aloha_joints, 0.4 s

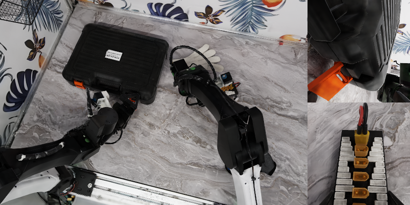R joints 35 141 111 -65 47 99, 440 -153 18, 35 -64 -68, -88 -47 -1, 61. L joints -35 78 16 33 -12 -88, 302 141 68, 82 -31 -49, 40 -31 86, 92. Camera 93 9 752, 32 8 -94, 23 -97 0
[-0.609, 1.370, 0.281, 0.574, -0.210, -1.542, 0.99, 0.605, 2.468, 1.935, -1.132, 0.824, 1.722, 0.66]

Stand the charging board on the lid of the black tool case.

[-0.604, 1.314, 0.330, 0.498, -0.200, -1.535, 1.00, 0.595, 2.464, 1.921, -1.122, 0.819, 1.706, 0.52]
